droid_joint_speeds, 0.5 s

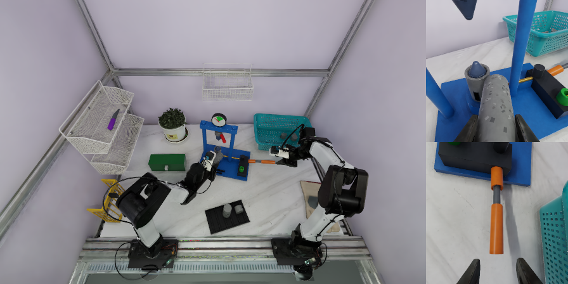R joints -10 100 76 -51 -30 -91, 381 -287 115, 30 44 -85, 95 -16 25, 39. L joints -37 99 33 51 -5 0, 365 43 114, 81 -52 -27, -54 -84 -1, 36. Camera -117 57 869, 63 -1 -77, -1 -100 0

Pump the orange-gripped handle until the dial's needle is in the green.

[0.00, 0.00, 0.00, 0.00, 0.00, 0.00, 0.58, 0.01, 0.15, 0.18, -0.07, 0.03, 0.00, 0.72]
